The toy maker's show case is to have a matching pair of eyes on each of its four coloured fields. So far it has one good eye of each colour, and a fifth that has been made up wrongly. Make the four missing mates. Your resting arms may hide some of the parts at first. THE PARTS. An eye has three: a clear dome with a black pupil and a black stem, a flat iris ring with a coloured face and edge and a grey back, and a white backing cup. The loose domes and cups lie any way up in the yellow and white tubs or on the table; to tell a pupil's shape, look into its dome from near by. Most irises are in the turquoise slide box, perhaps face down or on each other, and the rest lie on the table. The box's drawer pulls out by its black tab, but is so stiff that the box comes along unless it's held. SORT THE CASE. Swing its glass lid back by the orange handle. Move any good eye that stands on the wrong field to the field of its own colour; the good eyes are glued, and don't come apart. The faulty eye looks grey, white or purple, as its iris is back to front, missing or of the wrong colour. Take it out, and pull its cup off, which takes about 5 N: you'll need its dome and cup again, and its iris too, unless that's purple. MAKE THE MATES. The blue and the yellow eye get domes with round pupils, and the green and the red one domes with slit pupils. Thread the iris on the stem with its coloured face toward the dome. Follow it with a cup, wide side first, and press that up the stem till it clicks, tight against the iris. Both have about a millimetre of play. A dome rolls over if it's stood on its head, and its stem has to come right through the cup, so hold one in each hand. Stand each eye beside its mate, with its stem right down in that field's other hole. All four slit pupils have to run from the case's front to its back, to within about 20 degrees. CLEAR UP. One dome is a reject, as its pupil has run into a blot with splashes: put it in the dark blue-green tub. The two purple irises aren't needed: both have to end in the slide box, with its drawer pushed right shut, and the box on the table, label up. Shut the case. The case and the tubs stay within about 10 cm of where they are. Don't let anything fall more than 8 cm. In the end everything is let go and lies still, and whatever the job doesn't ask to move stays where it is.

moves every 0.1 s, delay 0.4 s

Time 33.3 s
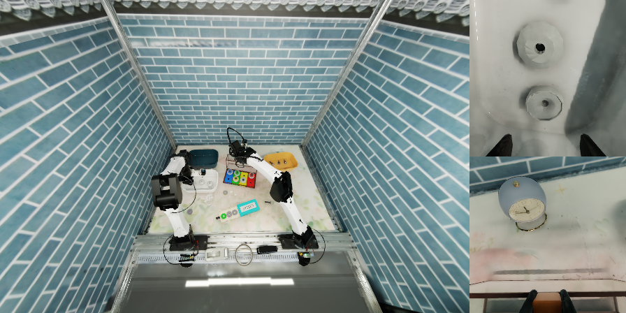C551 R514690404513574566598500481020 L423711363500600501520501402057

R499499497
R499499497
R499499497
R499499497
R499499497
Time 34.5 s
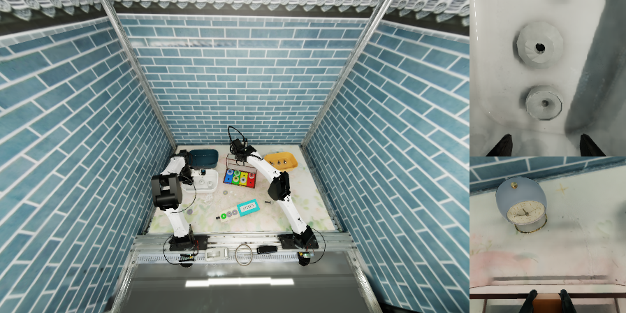C551 R514691406512576564598500481020 L423711363500600501520501402057

R501499498
R501499498
R501499498
R501499498
R501499499
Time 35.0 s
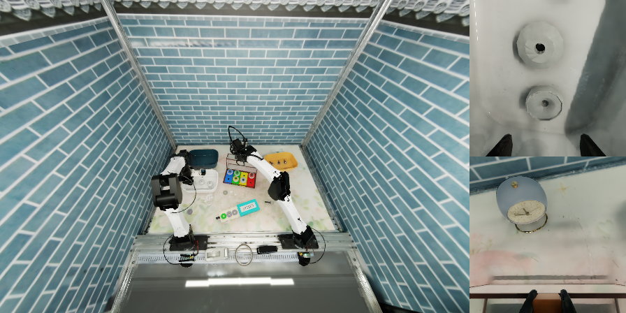C551 R514691406512576564598500482020 L423711363500600501520501402057

R501499499
R501499499
hold
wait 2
R501500500500501500526
R501500500501501500526
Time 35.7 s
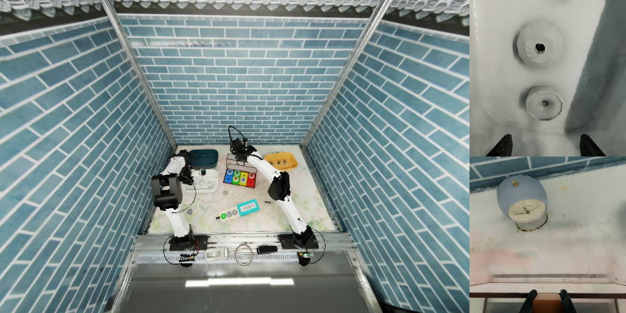C551 R514691406511576564598500482020 L423711363500600501520501402057

R501501501501501500515
R501502501
hold
hold
R500487496
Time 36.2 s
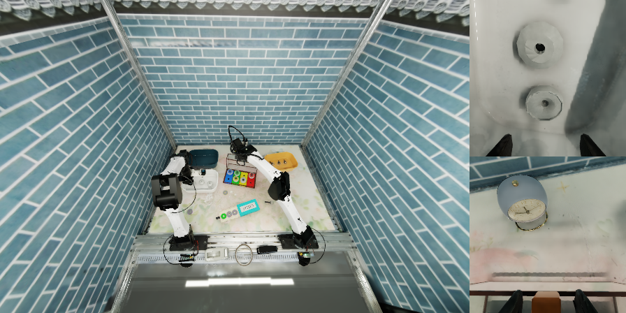C551 R514691406511577563598500482045 L423711363500600501520501402057

R499475489
R503478482497500497500
R506483478494500494500
R513502474489500490500
R520524472484501485500
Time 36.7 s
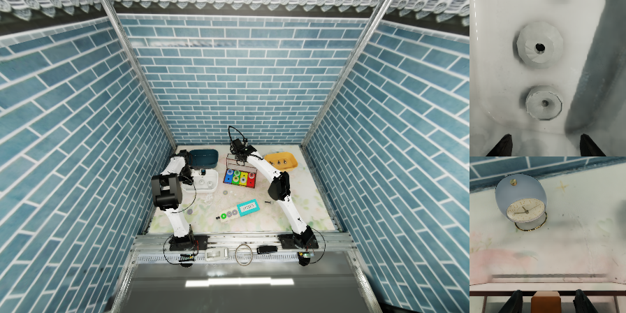C551 R514691406512577563598500481045 L423711363500600501520501402057

R524545471479501481500
R524550470478500481500
R524549470478500481500
R525545468479500481500
R529551461474499478500
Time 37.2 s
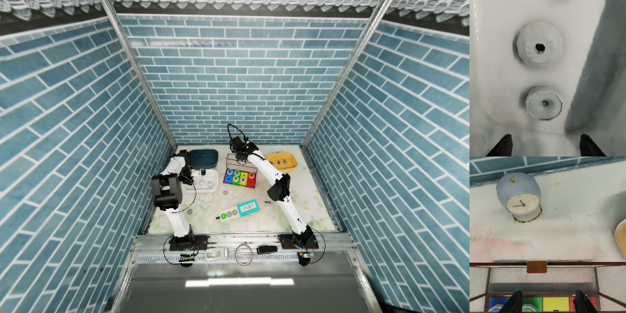C551 R516685399515580558598495482045 L423711363500600501520501402057

R533560455469498475500
R532560456468498476500
R531560457468498478500
R528560458469497479500
R526560460470497480500
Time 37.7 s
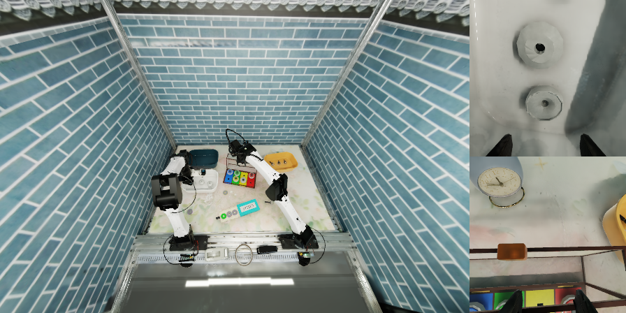C551 R519690396523582553597485480045 L423711363500600501520501402057

R526560460469497481500
R525560461469497482500
R525560461469497482500
R525560461469497482500
R525560461469497482500
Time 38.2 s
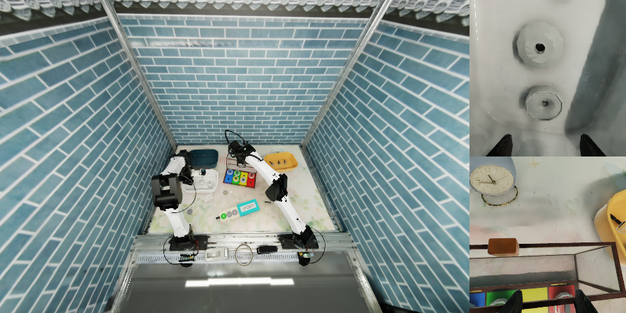C551 R520690395527581553596481479045 L423711363500600501520501402057

R525560461469497482500
R525560461469497482500
R525560461469497482500
R525560461469497482500
R500500500500500500500
hold
R500503499
R501504498
R501501499500500501500
R500499500501500502500
R499495500503500504500
R498492500505499506500
R499489499507499508500
R500485499509499509500
R500483500511499510500
R499481501513499511500
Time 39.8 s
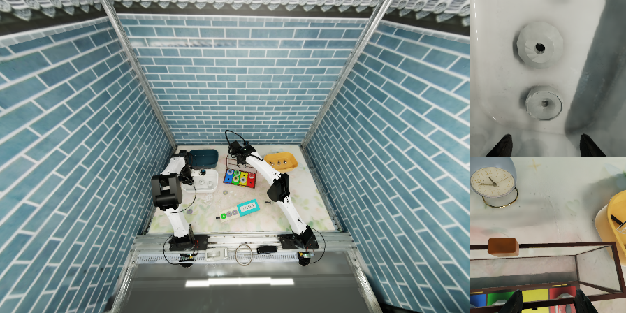C551 R521690395526580554596483479045 L423711363500600501520501402057

R489487491509499511500
R479493482504498510500
R474498479500498508500
R469507472498497506500
R470513469497498505500
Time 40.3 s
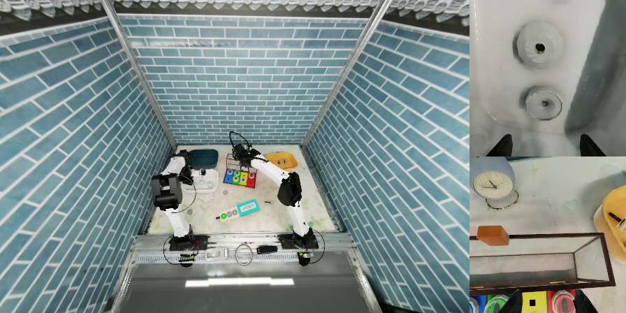C551 R523689391521578559597490478045 L423711363500600501520501402057

R475514471496499503500
R475514472496500504500
R477515474496501503500
R480520474495501501500
R487520479495501500500
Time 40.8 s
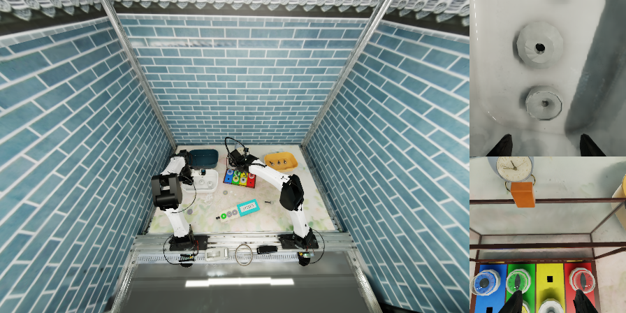C551 R514691381514579560598497481045 L423711363500600501520501402057

R492525483495501498500
R495529487495501497500
R495529488495500497500
R493528489496500497500
R492527491496499497500
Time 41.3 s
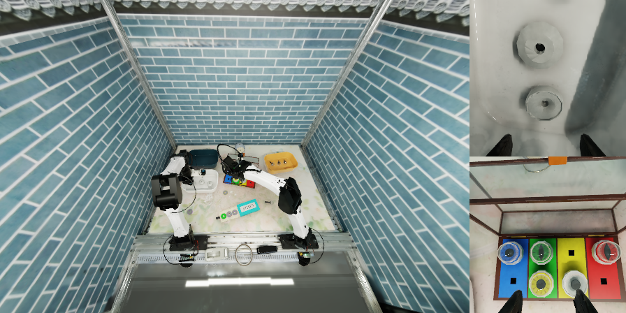C551 R505692372508580560598503482045 L423711363500600501520501402057

R493525493496500498500
R494524494496500498500
R495523494497500497500
R494523493497499497500
R495523493497499497500
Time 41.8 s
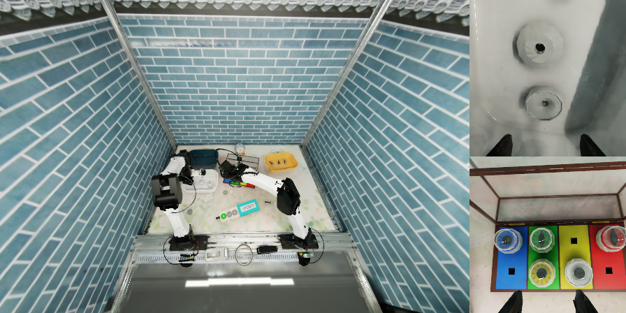C551 R503697369509581558598502481045 L423711363500600501520501402057

R497520495497499497500
R499518497497500497500
R500517498497500497500
R500517498497500497500
R500517498497499497500
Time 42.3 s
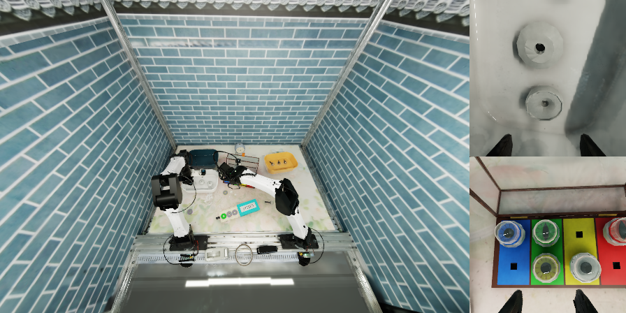C551 R501699367509582557598503481045 L423711363500600501520501402057

R500514498497499497500
R500508498
R500502499
hold
hold
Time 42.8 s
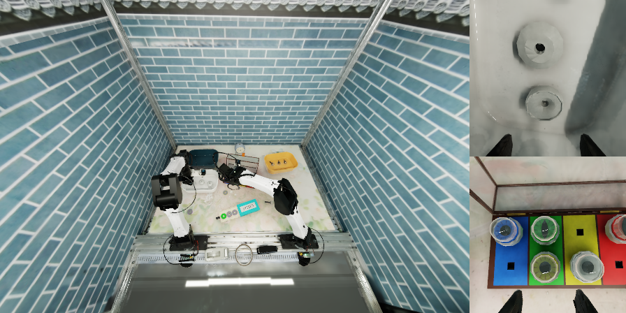C551 R501702367510582556598501481045 L423711363500600501520501402057

hold
hold
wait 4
R499498500
R499498501
R499498501
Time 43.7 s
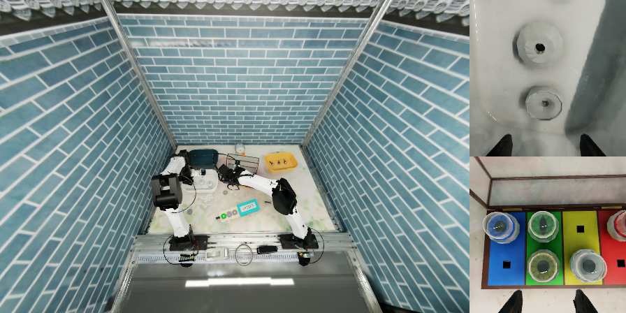C551 R501704366511583555598499481045 L423711363500600501520501402057

R499498501
R499499501
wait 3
R498498501502501501500
R497497503503501501500
R497497503503501501500
R498497503502501501500
R499498504
R499499504
R500500503
R501501503
R501501502
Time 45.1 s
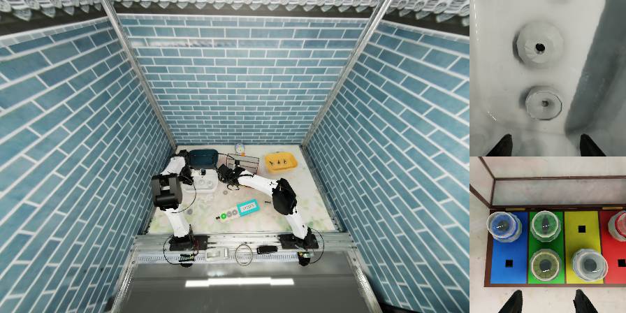C551 R500703366510583555598500482045 L423711363500600501520501402057

R501501502
R501501502
R501501502
R501501501
hold
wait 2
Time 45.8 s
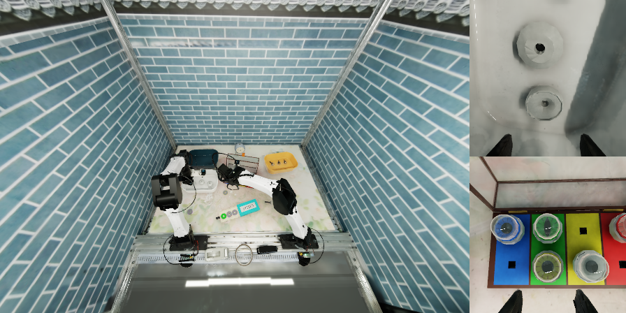C551 R500703367510582556598501482045 L423711363500600501520501402057

hold
R501507503 L500508501
R501514507 L499516502
R501519508500501500500 L499522502
R502521507 L498523503
R503519506 L499519505
R503512504 L499511506
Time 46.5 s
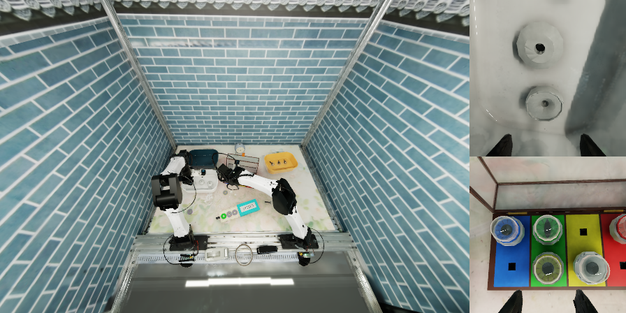C551 R500703367510582557598501481045 L423712363500600501520500402057

R503509503 L499509506
R503510502 L499509505
R504512502 L499512503
R504513502 L500513502
R504514502 L500512502
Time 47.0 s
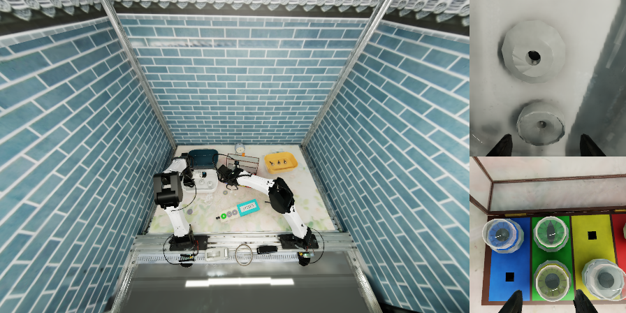C551 R499709370510582557598502480045 L423718363501600499520499402057

R504512502 L500509503
R504509501 L499506503
R504507500499498498500 L499504502
R503506499499498498500 L500504501
R503505498498498498500 L500504501
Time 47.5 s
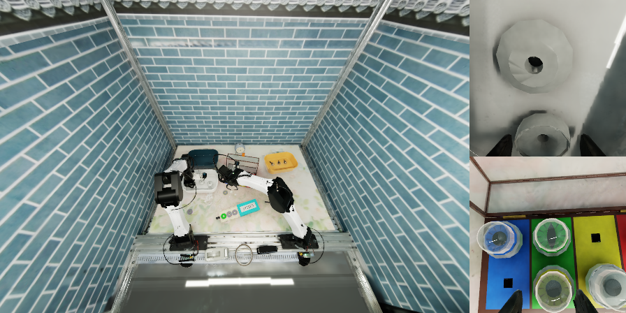C551 R499711371510581557598503479045 L423721364500600500520500402057

R503503499 L500503501
R502502499 L500502501
R501502499
R500501498
hold
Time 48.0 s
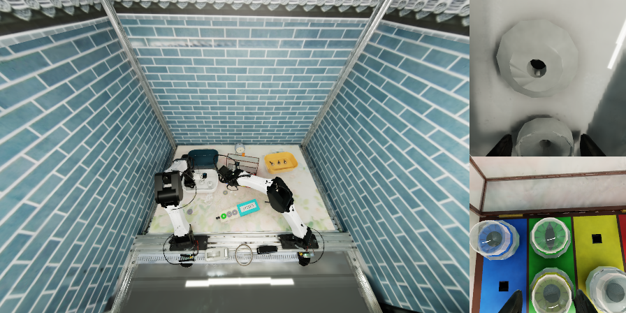C551 R500713371510581557598502480045 L423723364500600500520500402057

hold
hold
R500500499500500500492 L500500499500500500492
R500500499500500500492 L500500499500500501492
R500500499500500500484 L500500500500500500484
R500500499500500500484 L499499501500499500484
